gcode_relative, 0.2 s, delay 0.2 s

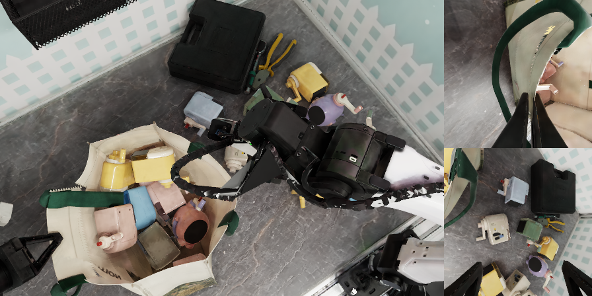R 330 -187 230, 61 -8 -79, 56 -66 49, 88. L 367 210 188, 21 -76 -62, -22 -65 73, 3. Camera 160 1 820, 29 -18 -94, -53 -85 0

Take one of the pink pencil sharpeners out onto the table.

T1 G91 G1 X6.8 Y30.1 Z5.2 A2.8 B0.2 C3.7 S94.7
T2 G91 G1 X0.0 Y0.0 Z0.0 A0.0 B0.0 C0.0 S0.0
